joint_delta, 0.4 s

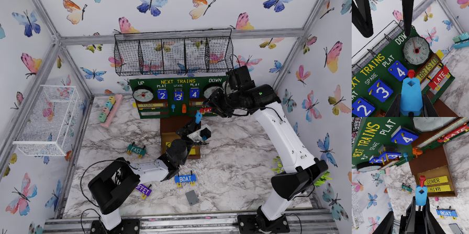R joints 22 101 117 -68 -17 54, 382 -96 329, 43 50 -75, -28 -71 -64, 43. L joints -52 105 52 57 -26 43, 368 -49 242, 89 -45 6, -30 -69 -66, 26. Camera -89 36 945, 57 0 -82, -3 -100 -2

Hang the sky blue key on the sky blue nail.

R513538543471490509501 L516465496519531503488
